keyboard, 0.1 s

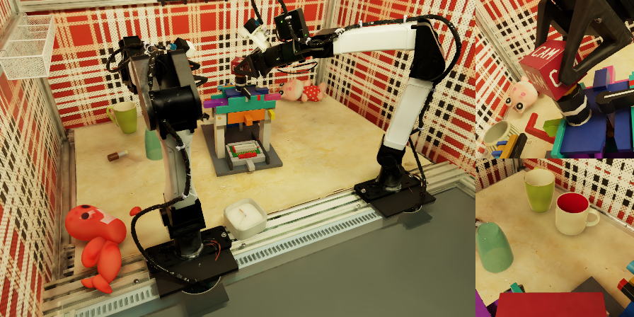R 12 334 949, -84 39 37, 39 -3 92, 44. L -108 328 878, 85 9 53, 43 45 -78, 50. Camera 640, 0 58 82, 100 0 0

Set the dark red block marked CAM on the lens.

R> e3 x44 L> x1
